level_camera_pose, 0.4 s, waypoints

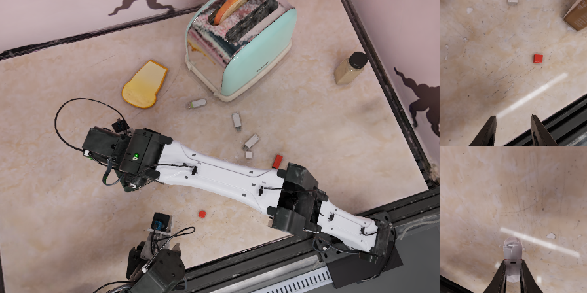R -178 669 84, -28 96 -4, 83 26 49, 16. L -108 659 -78, 15 91 39, 97 -7 -22, 37. Camera 750, 1 97 22, 100 -1 0
R456667271472596496583526549016 L473665230515591539597493478037

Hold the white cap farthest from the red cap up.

R464681266501600496596501529000 L471665229513591538597496477038
